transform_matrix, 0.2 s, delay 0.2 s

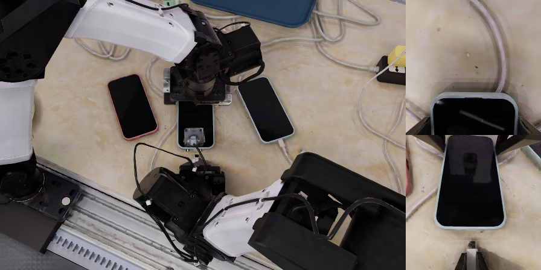R 165 34 14, 74 32 -59, 40 -91 1, 9. L 304 98 22, 27 19 -94, 42 -90 -7, 75. Camera -88 -94 702, 41 18 -89, 40 -91 0
right matrix: 0.536 0.404 0.741 0.165 0.248 -0.915 0.319 0.034 0.807 0.013 -0.591 0.014; gripper: 0.009
left matrix: 0.865 0.423 0.269 0.304 0.381 -0.904 0.194 0.098 0.326 -0.065 -0.943 0.022; gripper: 0.075

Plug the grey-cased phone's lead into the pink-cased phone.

right matrix: 0.533 0.404 0.743 0.164 0.225 -0.915 0.336 0.033 0.816 -0.012 -0.578 0.020; gripper: 0.000
left matrix: 0.858 0.434 0.274 0.306 0.391 -0.899 0.199 0.099 0.333 -0.063 -0.941 0.023; gripper: 0.065
